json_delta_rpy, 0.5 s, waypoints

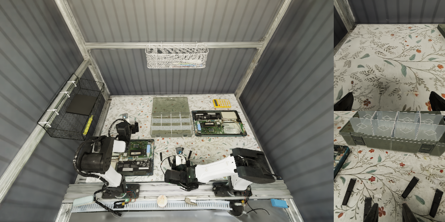R 162 -11 78, 84 16 -51, 18 -98 -1, 29. L 404 315 87, 91 15 -39, 13 -99 -7, 94. Camera -133 43 876, 63 0 -78, -1 -100 -1

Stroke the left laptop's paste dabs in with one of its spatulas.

{"right": {"position": {"x": -14.6, "y": 25.8, "z": -14.4}, "rotation": {"roll": -1.7, "pitch": 0.8, "yaw": 1.0}, "grip": 0.30}}
